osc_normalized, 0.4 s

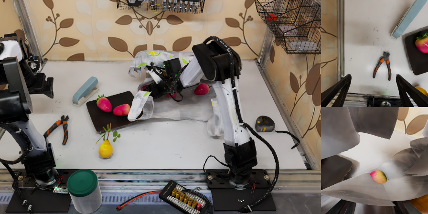R 452 -11 32, 54 65 -54, 75 -66 -3, 60. L 252 381 151, 32 2 -95, 7 -100 0, 92. Camera -521 -55 756, 76 0 -65, 0 -100 0

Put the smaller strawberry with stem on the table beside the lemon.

[0.001, 0.003, -0.003, -0.001, 0.010, -0.010, -0.21, 0.000, 0.000, 0.000, 0.000, 0.000, 0.000, -1.00]
